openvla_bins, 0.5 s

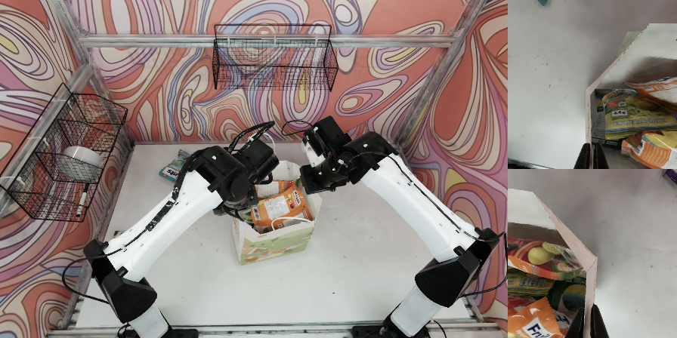R 148 40 751, -19 28 94, 96 -16 24, 4. L -51 80 709, -8 25 96, 96 -23 14, 4. Camera 880, 0 -64 -77

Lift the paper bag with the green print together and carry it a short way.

129 113 138 128 144 147 7 128 98 150 127 144 147 2
